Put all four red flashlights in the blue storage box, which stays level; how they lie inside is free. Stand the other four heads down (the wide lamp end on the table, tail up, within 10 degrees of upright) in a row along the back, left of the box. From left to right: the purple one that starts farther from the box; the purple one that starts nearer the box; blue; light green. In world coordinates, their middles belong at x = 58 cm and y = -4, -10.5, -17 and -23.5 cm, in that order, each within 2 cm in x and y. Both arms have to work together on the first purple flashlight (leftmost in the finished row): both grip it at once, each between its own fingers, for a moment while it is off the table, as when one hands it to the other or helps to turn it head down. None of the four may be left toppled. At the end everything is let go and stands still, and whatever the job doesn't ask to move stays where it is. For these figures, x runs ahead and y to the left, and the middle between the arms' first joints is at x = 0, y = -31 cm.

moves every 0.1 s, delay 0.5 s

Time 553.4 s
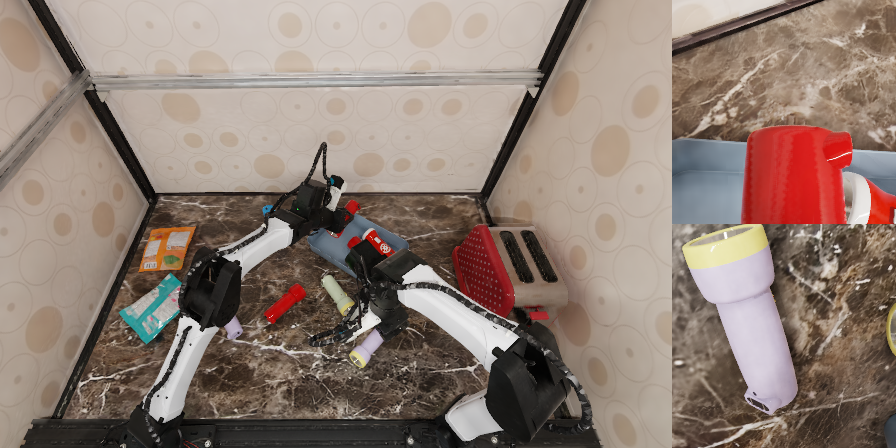C550 R521695337498599511443489581071 L506698421561555557576477440038

R502504489494498499500
R502503491495498499500
R502503494496499499500
R501502496
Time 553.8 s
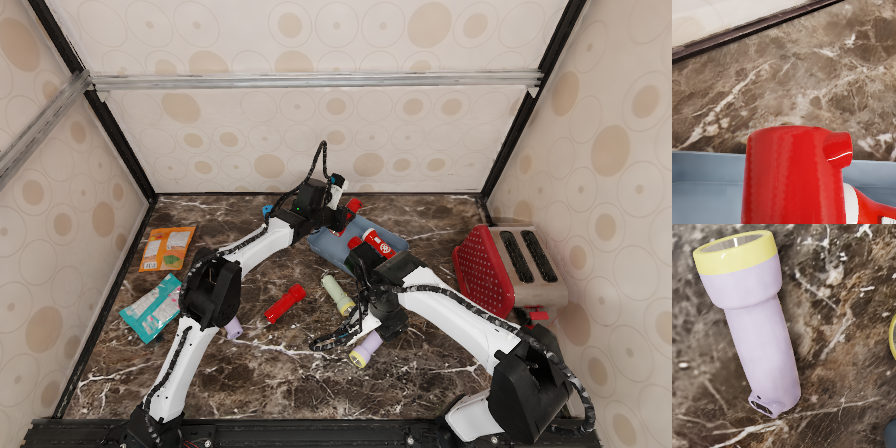C550 R520695336498599511442490580071 L508696421563553557575476439038

R500502498
hold
hold
hold
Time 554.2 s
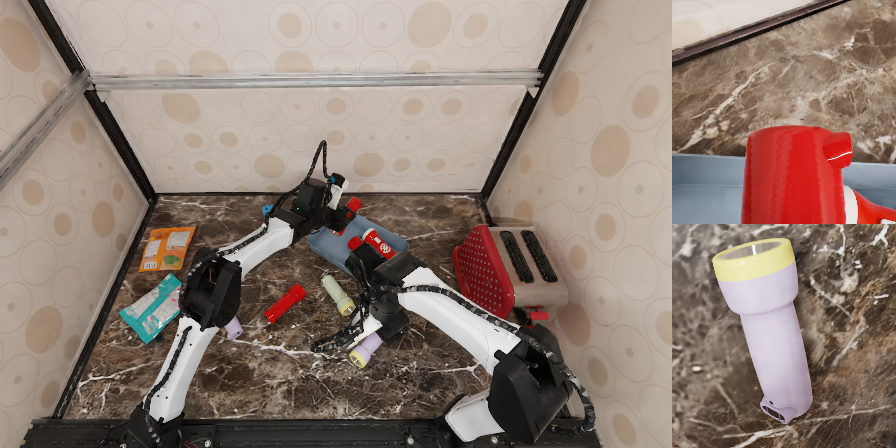C550 R521696334498600508440493580071 L508696422563553557575476439038

hold
hold
hold
hold
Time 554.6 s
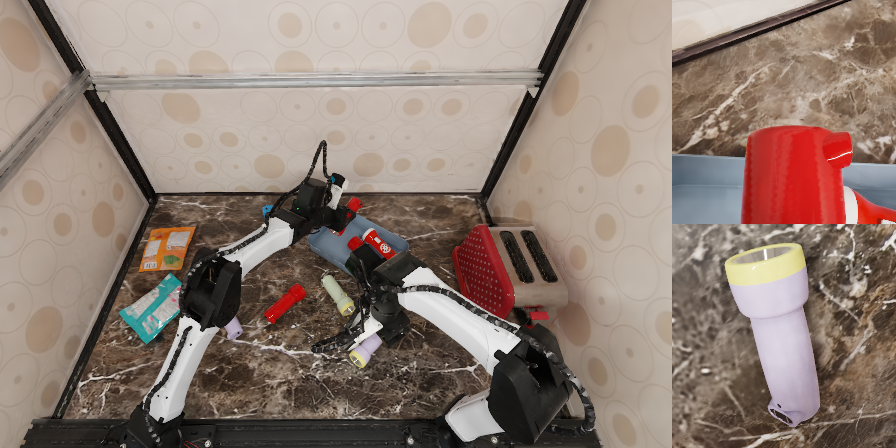C550 R521696333498600506440494580071 L508696422563553557575476439038

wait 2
R495497498500497500500 L500504501
R489494495500495500500 L502508503
R479504493499491499500 L502518503
R472513494498489499500 L501525502
R475514498499491500500 L500524500
R478521501500493501500 L499524498
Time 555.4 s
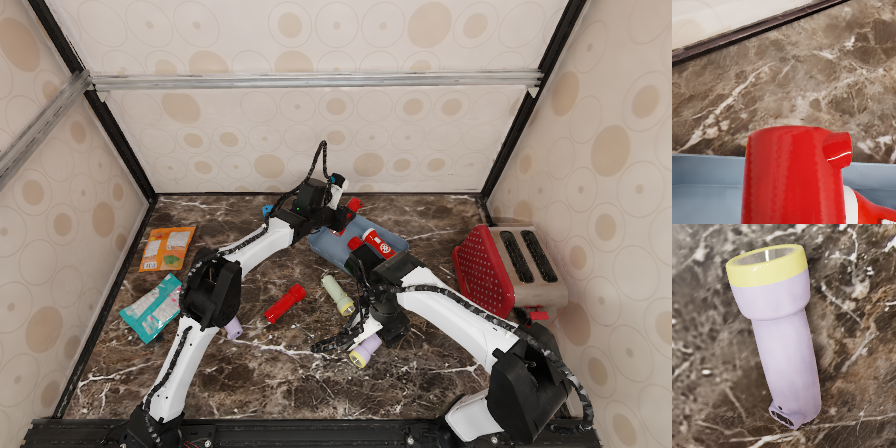C550 R521696333498600505440495580071 L508696422563553557575476439038

R481527502501494502500 L498525497
R484532500500494501500 L498525497
R488538498500494500500 L498526496
R491539499501496502500 L498525496
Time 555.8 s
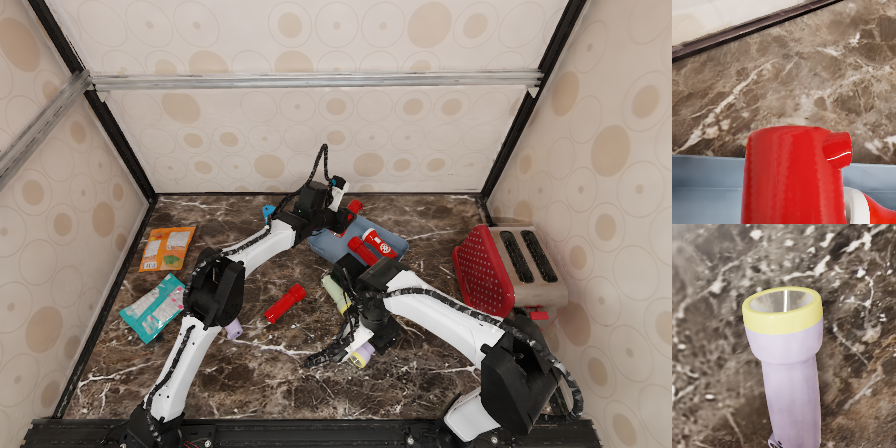C550 R516700329502600501432500573071 L508700423563552557575476439038

R493528501502497503500 L498520496
R495520502502498503500 L498518497
R496515503503499504500 L498516497
R499512500502499503500 L497517496
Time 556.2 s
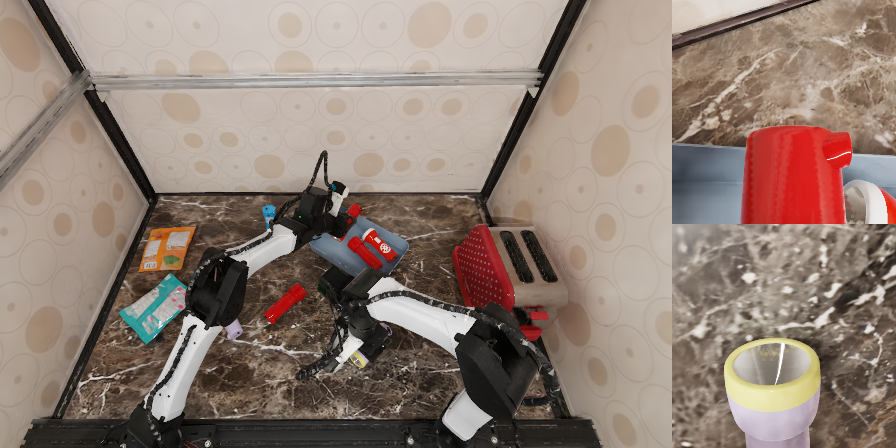C550 R511709328504600499427503569071 L508705423563552558575476439038

R501510498 L497518495
R498503501502499503500 L497517495497500502514
R496500503502499503500 L497514496498500502511
R496498503502499503500 L497512496498499501508
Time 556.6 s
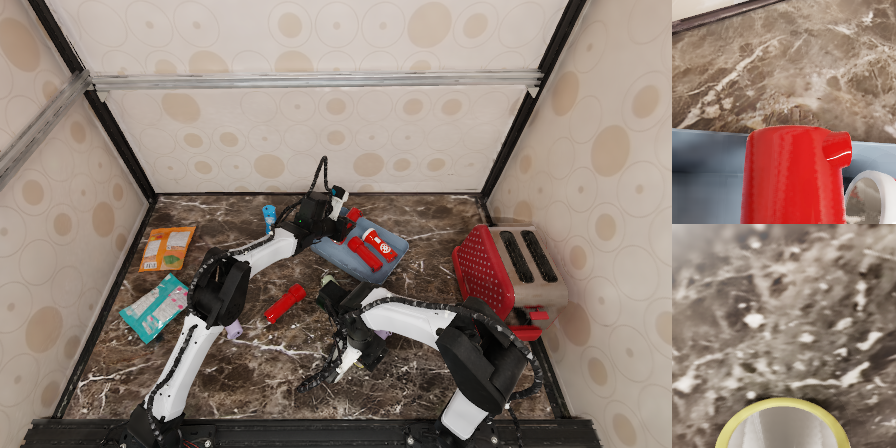C550 R512719326504600499426504567071 L508708423563551558575476438038

R496497503501499503500 L497513496497499502500
R497497502 L497515495497500502500
R497497502 L496515495496499502500
R498497502501499502486 L495511493497499502500
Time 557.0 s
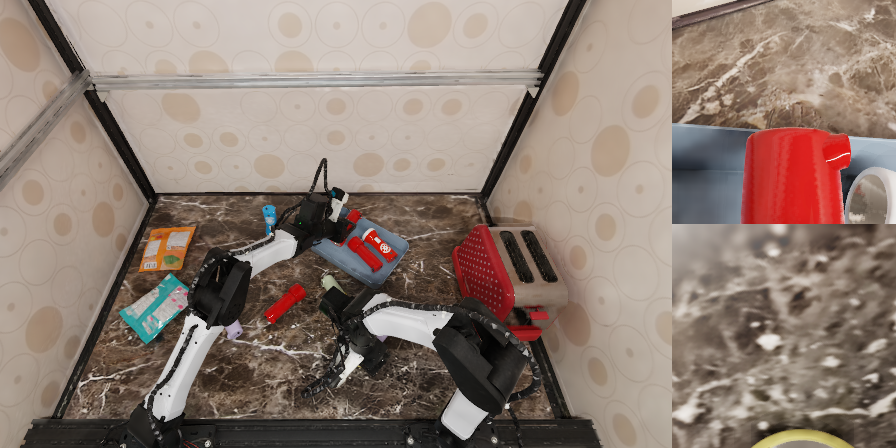C550 R513722325504600499426504567071 L508709422564551558575477438044

R498497502501500501486 L495504493
R499497502501500501467 L494484491499500501500
R499497501501500501474 L495460489
R499498501501500501487 L497452492
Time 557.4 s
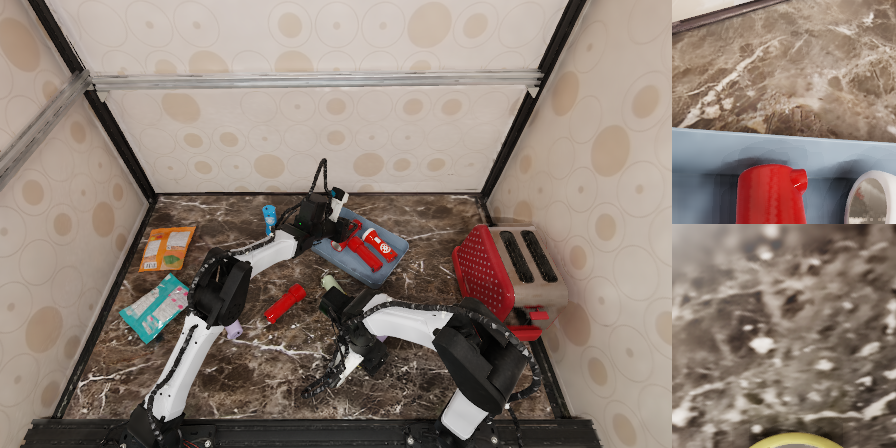C550 R512723325503600499425503566071 L508710422564551558575477438048

R499498501501500500488 L496438487501503500500
R500499501501500500488 L495435481500505501500
R501500501500501500488 L492438472496507503500
L494450476497506503500
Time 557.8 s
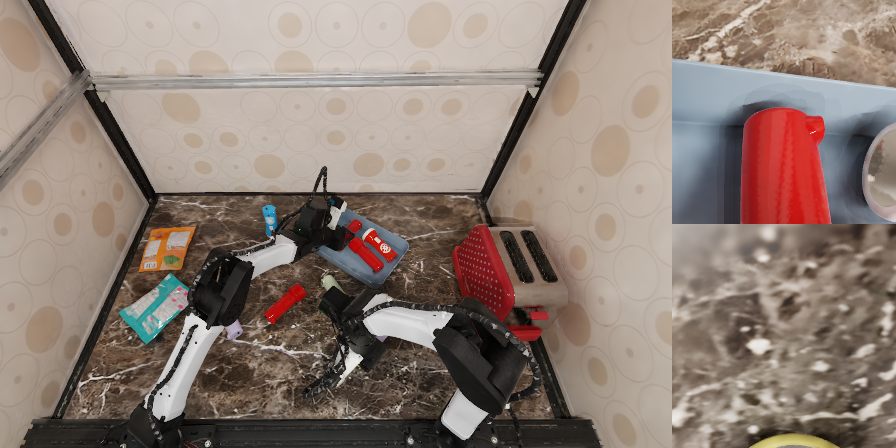C550 R512722325502600499425502566045 L506717419562556555576476440048

R505491497 L491460469494509504508
R509483492 L487469462491511506508
R512479490 L486471459489512507506
R509471493500499499490 L485468457489513506506
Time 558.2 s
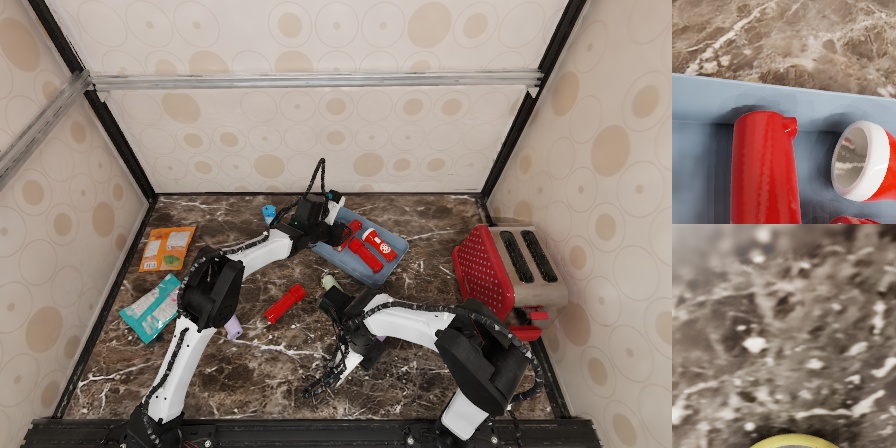C550 R512722325502600500425501566044 L505707416562558553575475439048

R505466497500498498490 L484466457489514505506
R499459503500498498490 L483464457489514504500
R498467505 L485466469493510502500
R492472510505495500490 L484464465492511501500
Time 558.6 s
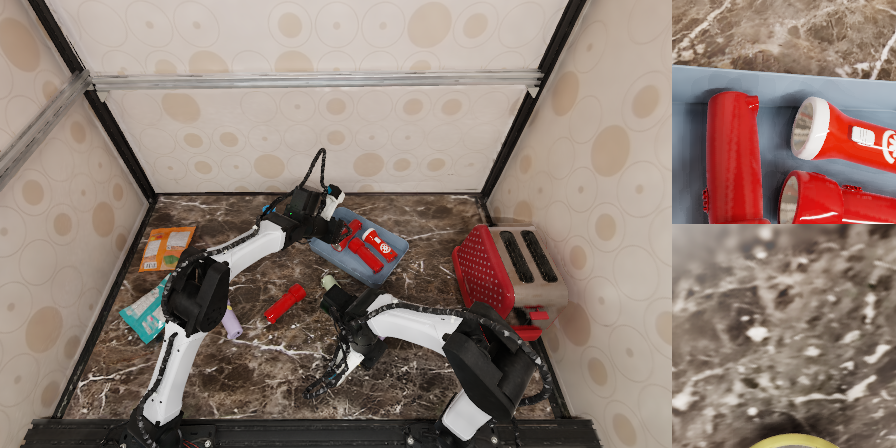C550 R512719325500600502425499566044 L503699408563564544572474436056

R487477513508492501490 L482463460491512500500
R482476518510491502490 L482462458490513500500
R477479521514490505490 L480459454488513499500
R478484521515490505490 L480459452487513498500
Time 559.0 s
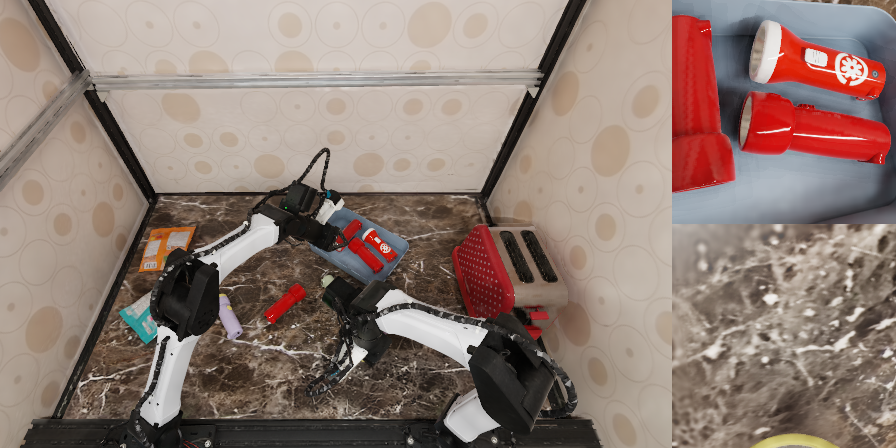C550 R512708325498600503424497565044 L499696397563573528566469432061

R480489519515491505490 L480462453487512497500
R479488520517491507490 L480462450485512497500
R478487521520490508490 L480460449483512496500
R481489519519491507490 L482461453485511495500
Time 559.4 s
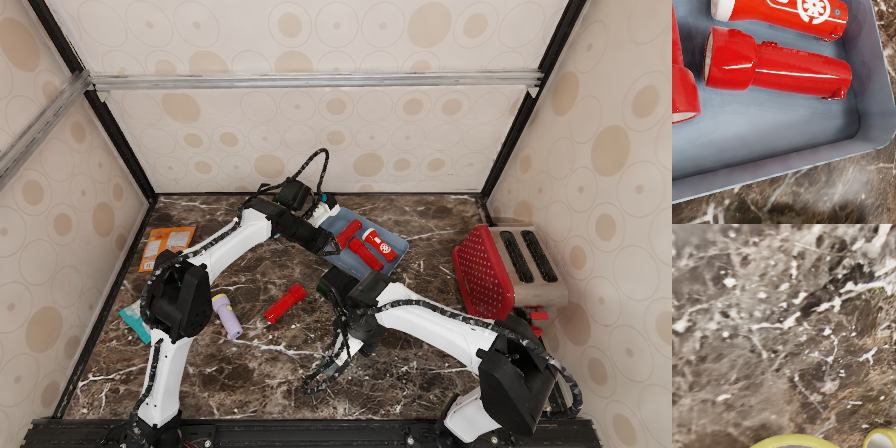C550 R507701328494599509420490560044 L495693387563577513561462430061

R480490519519492507490 L481462450483510494500
R479490520519493508490 L480464450483509493500
R479490520519493508490 L481464452483508493500
R478488521520493509490 L482468457484507492500
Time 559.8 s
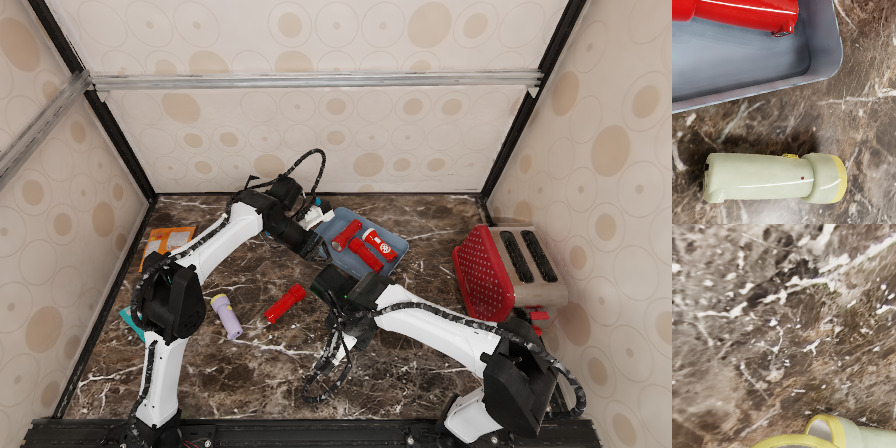C550 R502698331487597519416479550044 L490688376563577496554452431061

R478486521520494509490 L483473461485505492500
R478485521520495509490 L485478465486504492500
R481485518517497508490 L488479471489503493500
R482488517518497509490 L492478478494503494500
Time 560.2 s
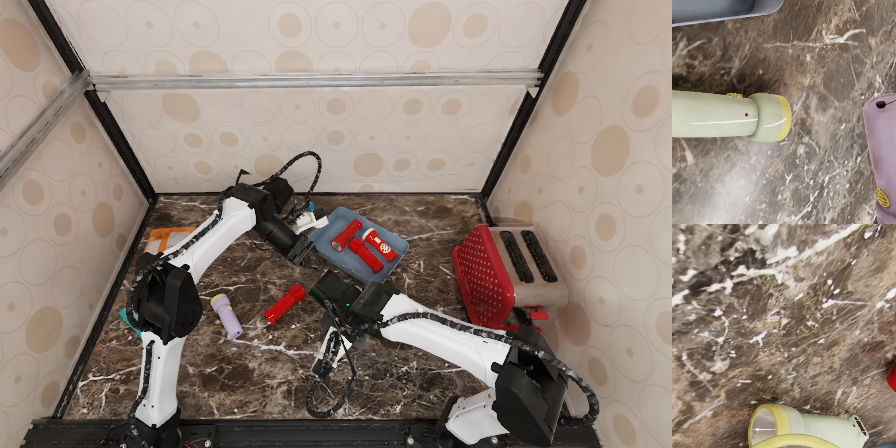C550 R497697334479593531413467538044 L485684366565573479547440435061

R484490516520497510490 L495477483497502495500
R485492514520497510490 L496477485498501496500
R484491514520497511490 L496478486498501497500
R483489515520498512490 L496478486498501497500
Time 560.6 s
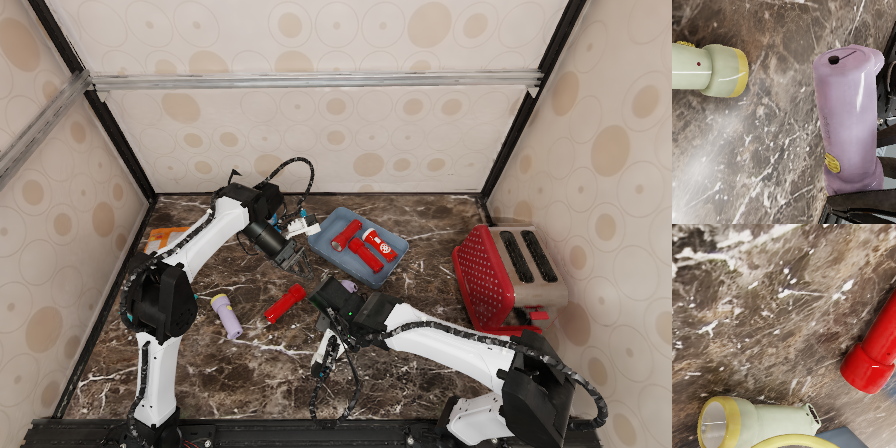C550 R493696336470586541413458527044 L481682359567567467542430443061

R484489515520499512490 L496478487497501497500
R486486514516500510490 L497481489498500497500
R487482514513501509490 L498487493
R488480514510502508490 L499493497
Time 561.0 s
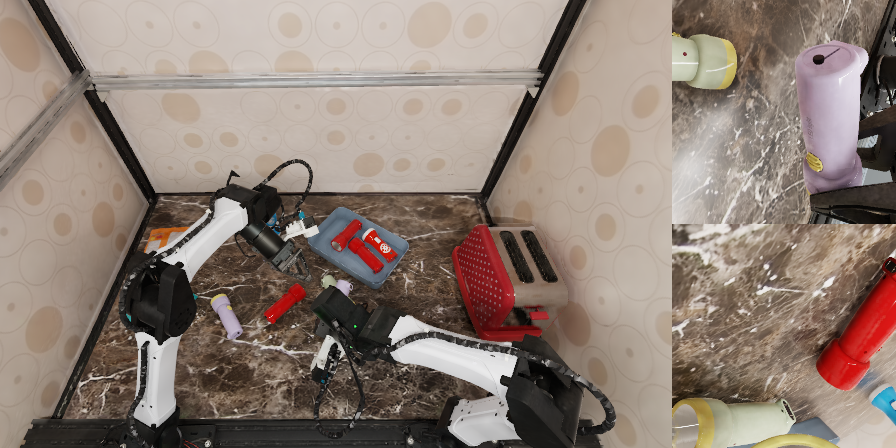C550 R491698337464579549414451517044 L480682358568565465540428443061

R491482512508502507490
R493486510507502505490 L500503501
R494487509506502505490 L500503502
R495489508505502504490 L501503502
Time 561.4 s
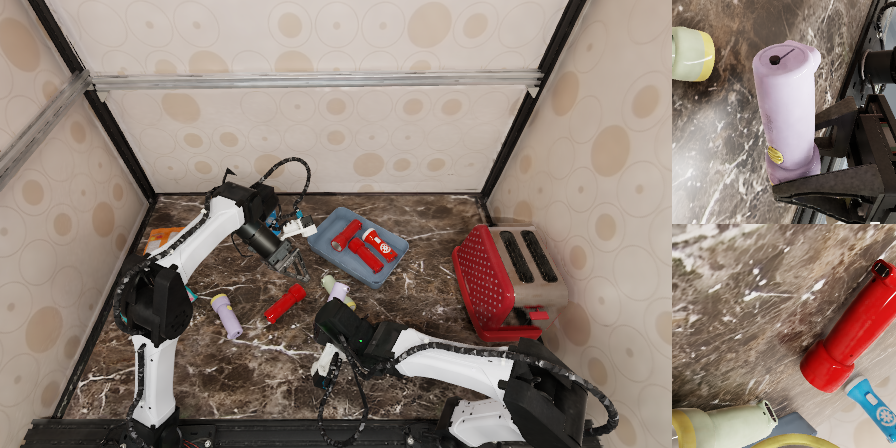C550 R490700338458572556416446508044 L480677355569563464538427444061

R496492505504501503490 L501503501
R497495503502501502490 L501503502
R498497501 L501503502
L500503501
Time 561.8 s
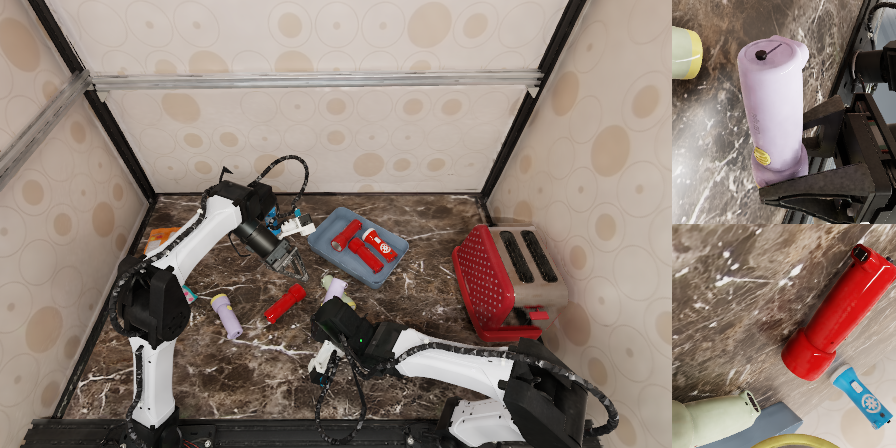C550 R488698339456568559418443506044 L479675354570562464537426444061

L500503501
L500503501
L500503500
L500503500
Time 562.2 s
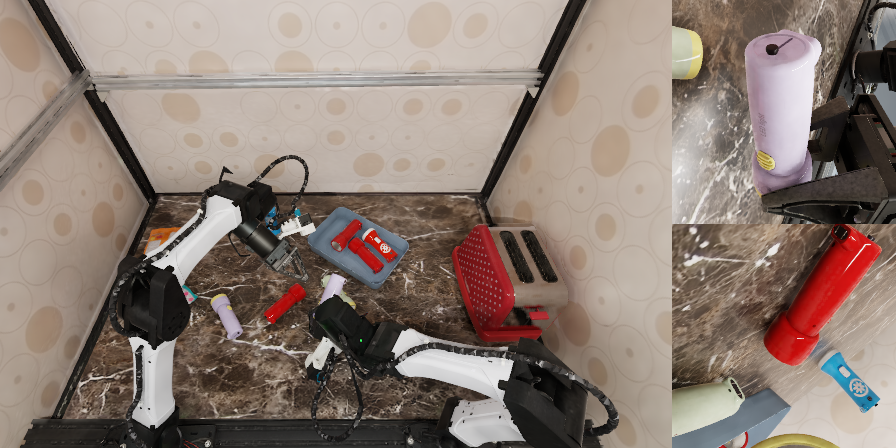C550 R487696341455564562420440504044 L479675354570562464537426444061

L500503500
L500502500
L500502500
L500502500
L500502500
L500502500
L500502500
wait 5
L510503506
L520506512500499501500
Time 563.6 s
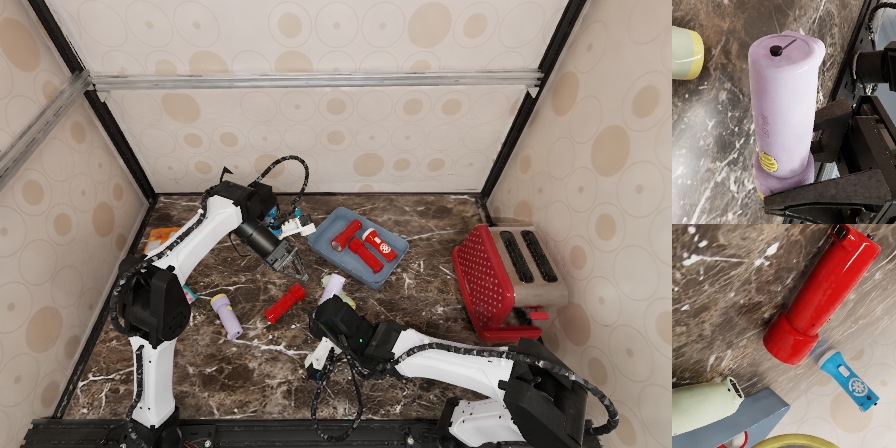C550 R487696341455564562420440504044 L479676354570562464537426444061

L532511511500497501500
L539513505501496500500
L536510500502496500500
L530511497502497499500
L522508498503497499500
L517507497503498498500
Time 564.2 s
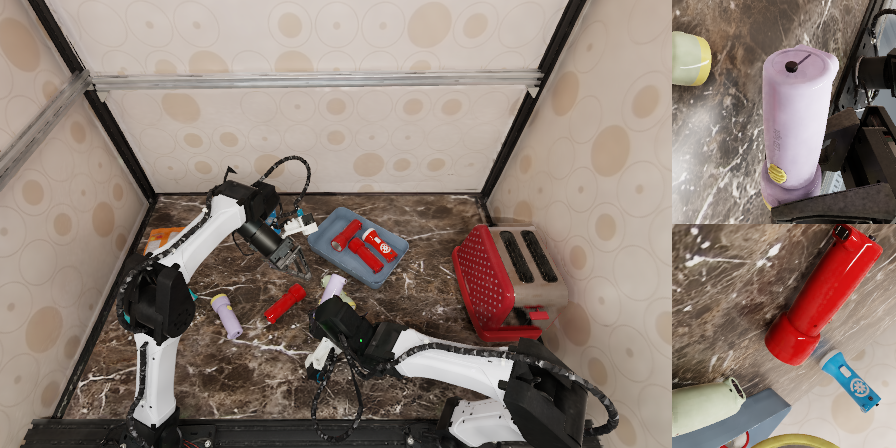C550 R487696341455565562420440505044 L482678356569562464539425447061

L515502496505500498500
L512496497506500497500
L510493497506501497500
L508492496506501497500
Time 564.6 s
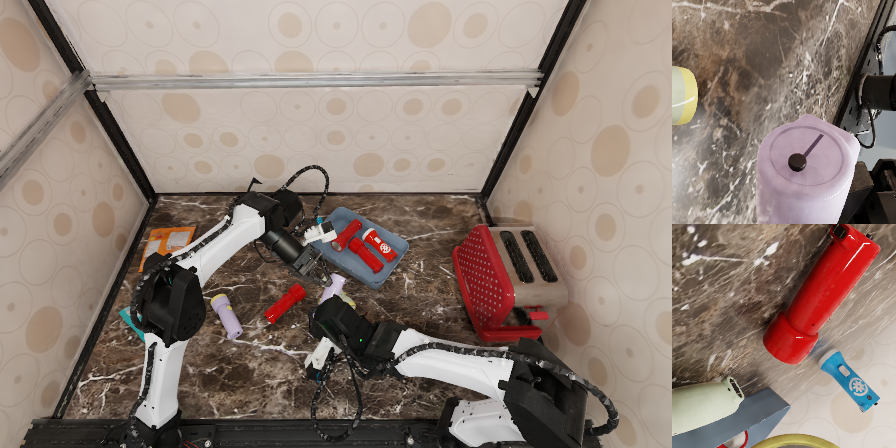C550 R487696341455565562420440505044 L492684355569562463541424449061

L507491496506502497500
L506492494506502498500
L505490495506502498500
L504490496505502498500
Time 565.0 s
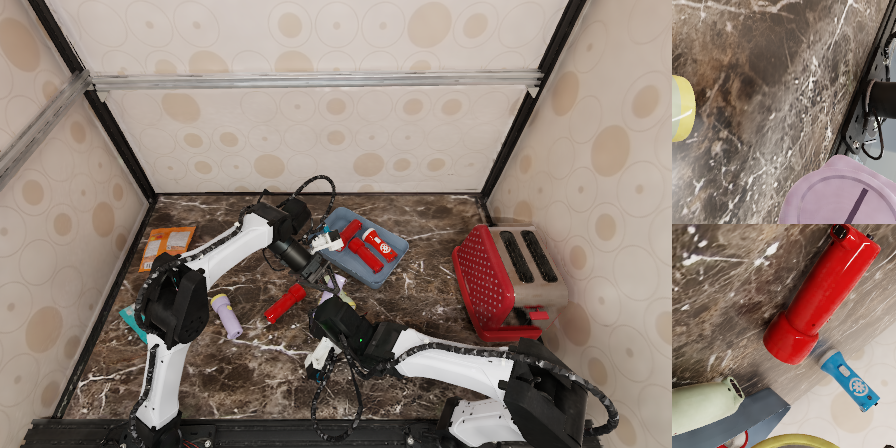C550 R487696341455565562420440505044 L496690353569562463542424451061

L504489497506502498500
L504488498506501497487
L503488498506501498487
L502488498505501498492
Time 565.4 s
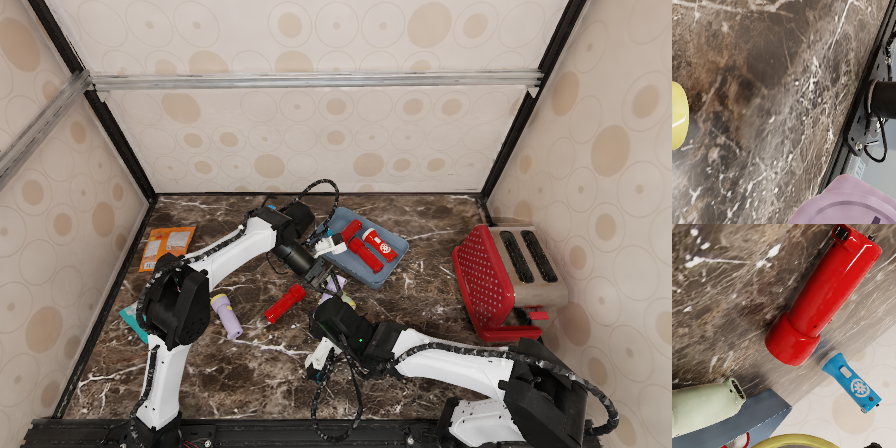C550 R487696341455565562420440505044 L498691352569562462541424450061

R500499501 L500489501505500499500
L500489501505500499500
L500489501505500499500
L500490501505500499474
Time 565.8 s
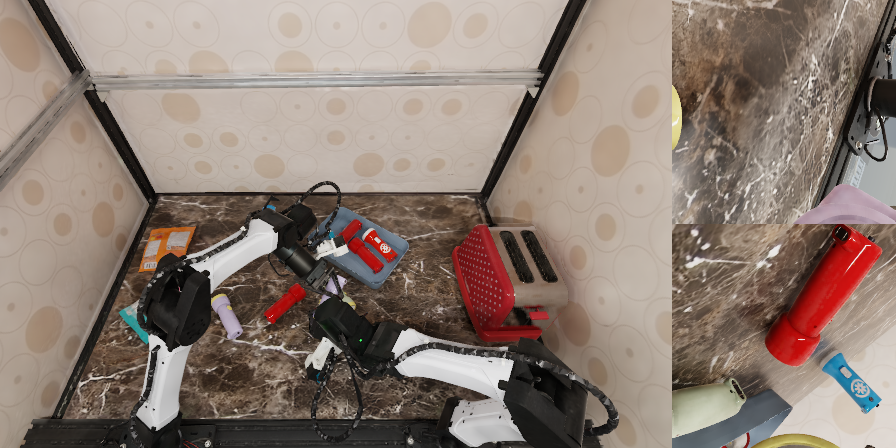C550 R487696341455565561420440505044 L499692350569561461540423449053

L500491500504501499474
L500496502503500500485
R502503499 L500499501501500500488
R502503499 L500500501501500500488
R502503499 L500500501501500499488
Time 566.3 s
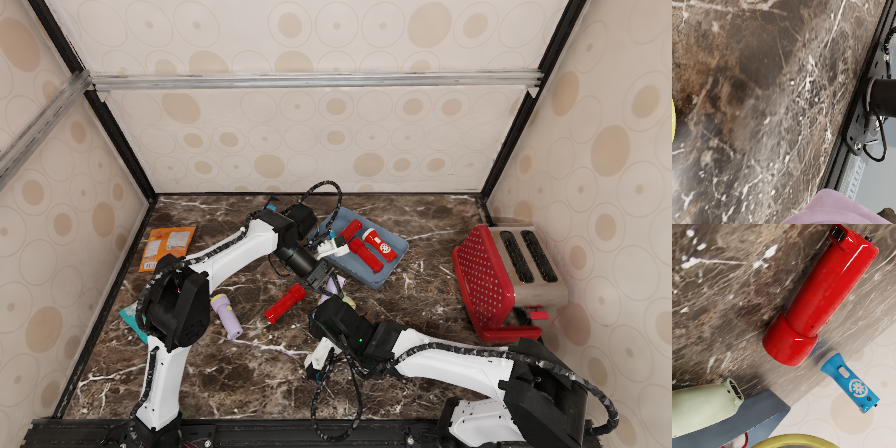C550 R487696341455565561420440505044 L499690350569562462539424448044

R502503499
R502503499
R502503500
R502503500
R502503500
R501503499
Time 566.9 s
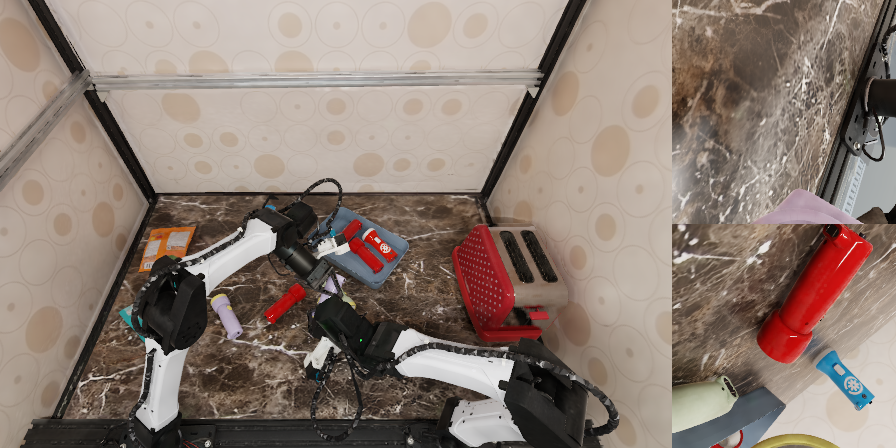C550 R486695341454564562421439504044 L499689350569562463539425446035

R501502499
R501502499
R501502499
R501502499
R501502500
R501502500
R501502500
R501502499
R501502499
R501502499
R501502500
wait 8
R500501499500500500522
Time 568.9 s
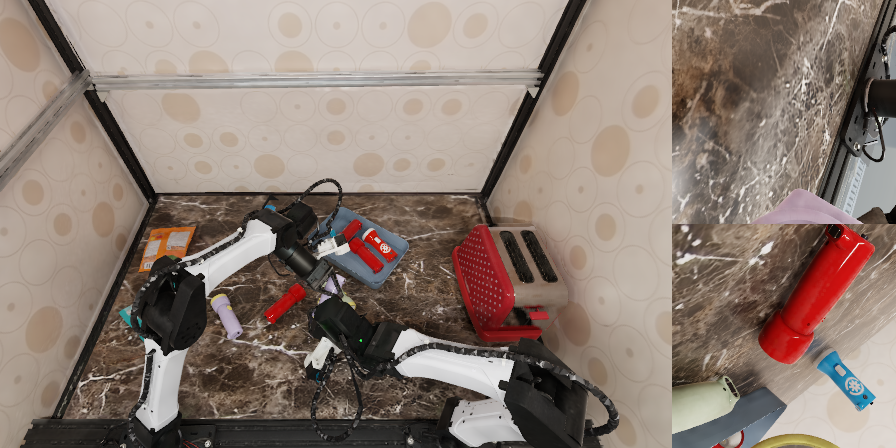C550 R487695341455564562420440504044 L499689350569562463538425446035

R500501499500500500522
R500500500500499500516
R499499501 L499499497497499501490
R498498501 L498499496496499502490
R498498501503498500500 L498498497496499502490
R504498496502498500500 L498499497496499502490
R509497491 L499498498497499501490
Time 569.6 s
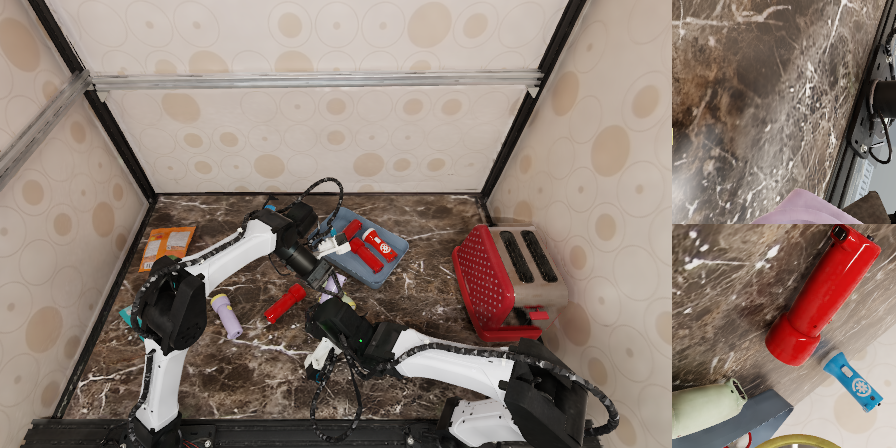C550 R487696340456565561420440506065 L500689351569563465537427443035

R518491481502497500500 L501498499
R523481474502496501500 L501498500
R523482473501495500500
R521487480495501499500 L494493513503497499490
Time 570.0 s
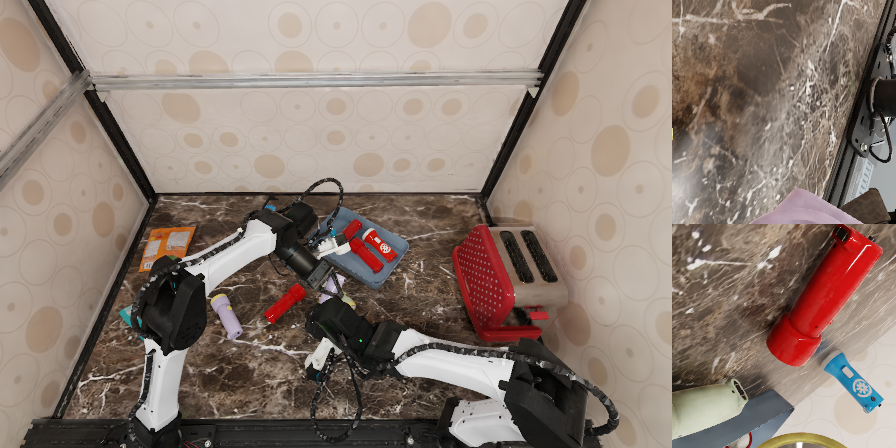C550 R487696340456565561420440506066 L499689350569563464537427443035

R519493487489506499500 L487487524507495498490
R513498495485511500500 L479482534511492498490
R506492502485514503500 L473480538514490498490
R502493506486514504500 L475480534516491498490
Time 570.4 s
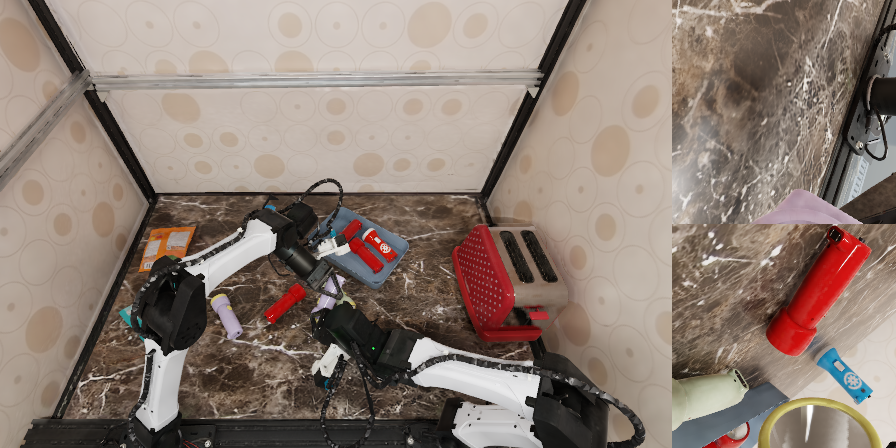C550 R491692336452562562422437502066 L499689350569563463538426445035

R503498508486515504500 L476481534518491498490
R504500508486516505500 L475486534518491499490
R503499507487514505500 L476493532516491500490
R502498507487515506500 L474496535516490501490
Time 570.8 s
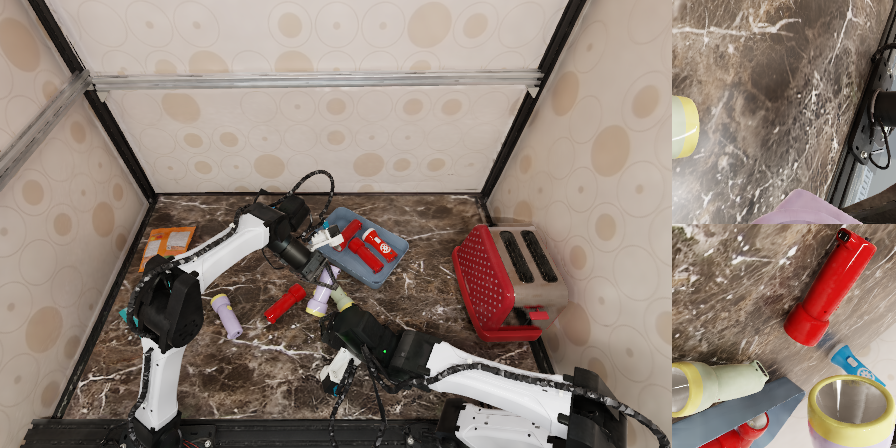C550 R496689332455567559422439511066 L495686356571563470541428445035

R502497508487516506500 L473497537517490501490
R502498507488515505500 L476496535517491500490
R502498507488516505500 L475496537518490500490
R503499507487516505500 L473496539519489501490
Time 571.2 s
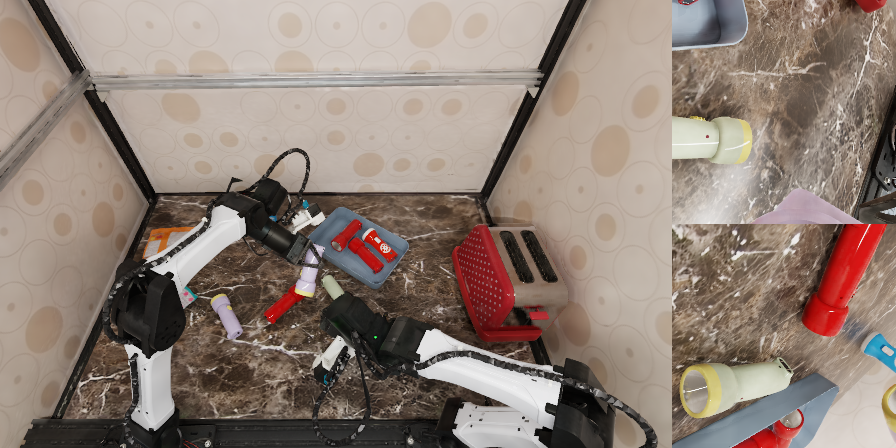C550 R497689335462573556426439529066 L487679366575565488545436439035

R503498506488515505500 L476497536518490501490
R503499507488516505500 L474498539519489501490
R502499506488517505500 L473499541520489501490
R502499506489516505500 L475499538519490501490
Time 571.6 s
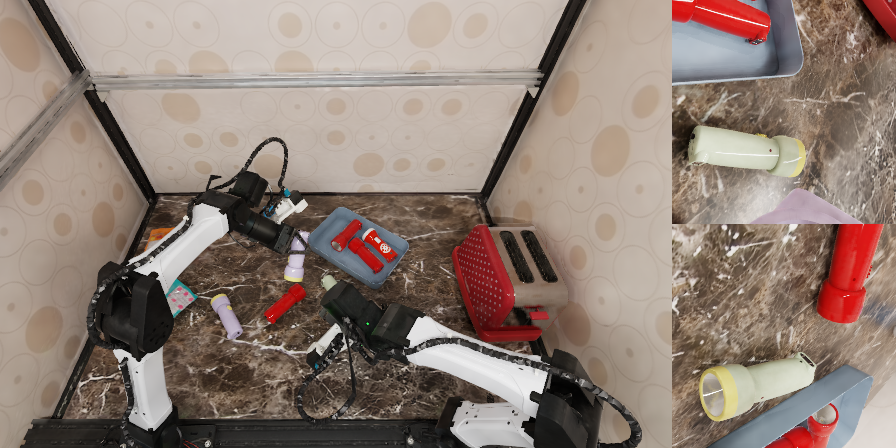C550 R497690339468578553434441546066 L479677376575566504552444436035

R502499506489517505500 L473500540520489501490
R503499507488517505500 L471500542521488501490
R502499506489516504500 L473499539521489501490
R502499506489517504500 L472499541522488501490
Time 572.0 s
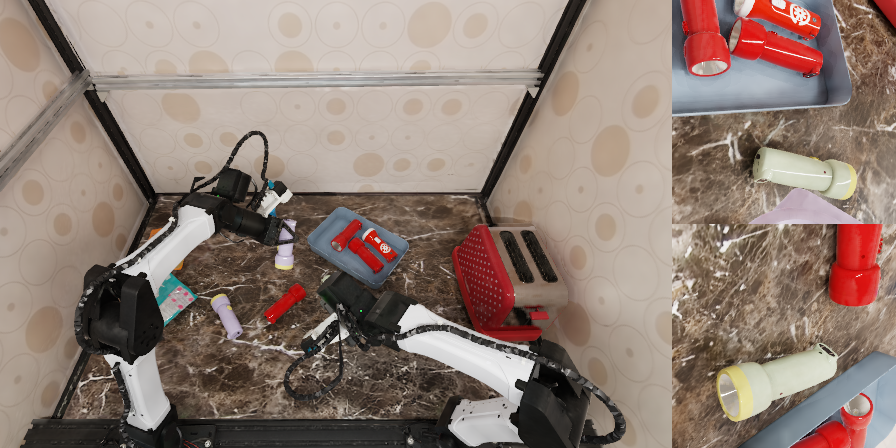C550 R498690342473583549444445562066 L471677385573565520559453435035

R503500505488518504500 L470499542523488502490
R503500505489517504500 L473498539522489502490
R504500506489517504500 L470498541523488502490
R504501505489518503500 L469500543523488502490
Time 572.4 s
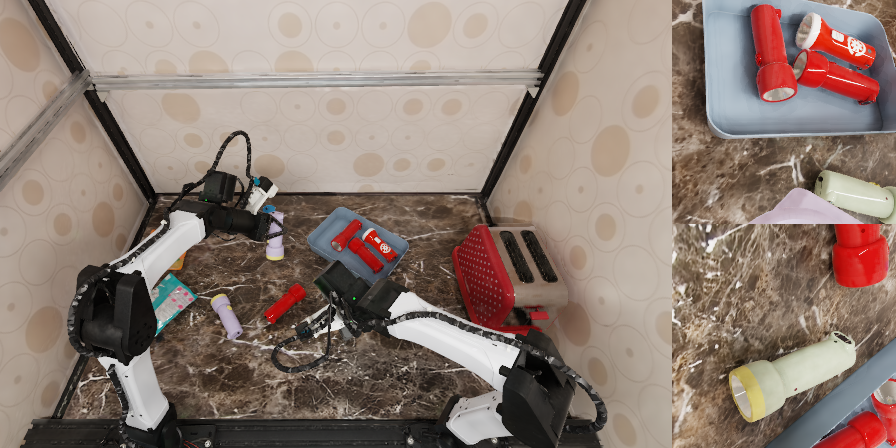C550 R498691345478586545457449575066 L462680394570562535567462436035

R503500505489517503500 L471502540521488502490
R502500505489517503500 L469507541521488502490
R503500504489518503500 L469515542521487502490
R503500504490517503500 L470521539518488502490
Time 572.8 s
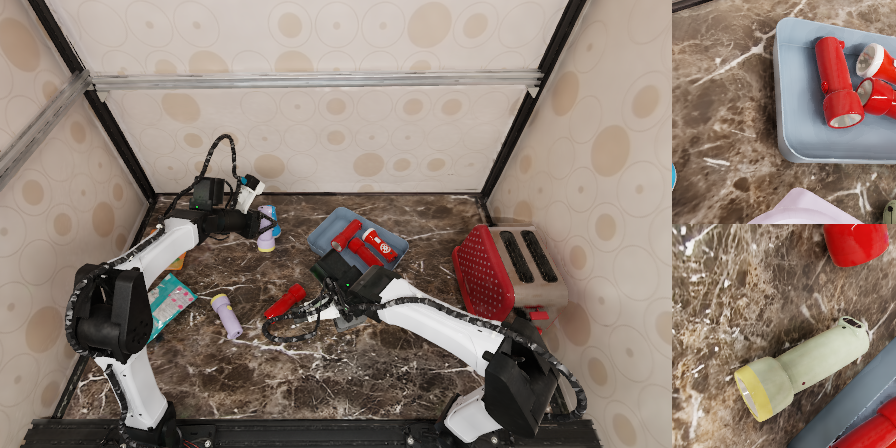C550 R498691348482590541471456585066 L454682403564558550574472438035

R504500504490517502500 L471527539518488502490
R504501504489518502500 L473526539519488502490
R504500504489518502500 L475525538520488502490
R504501504489520502500 L482532530517490502490
